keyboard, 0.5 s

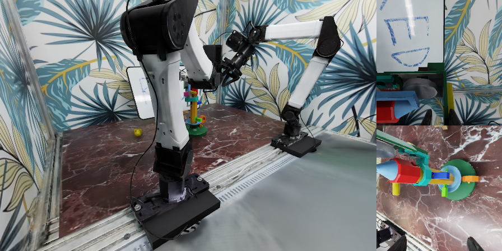R 153 94 808, -64 77 -8, 59 55 59, 58. L 20 56 748, -36 0 93, 1 -100 0, 15. Camera 349, 0 36 93, 100 0 0

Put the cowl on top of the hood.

R> x1 L> a12 f7 s5 k4 e3 j9 x1
